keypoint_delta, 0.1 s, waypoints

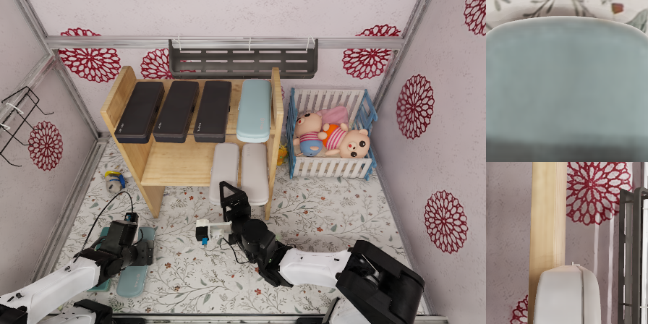R -51 658 422, -46 3 89, -2 -100 2, 91. L -331 861 354, -2 86 51, 100 1 1, 75. Camera 883, 0 77 64, 100 0 0

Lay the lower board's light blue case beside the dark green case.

R495500503497501500498492498 L500501501462497504545499506
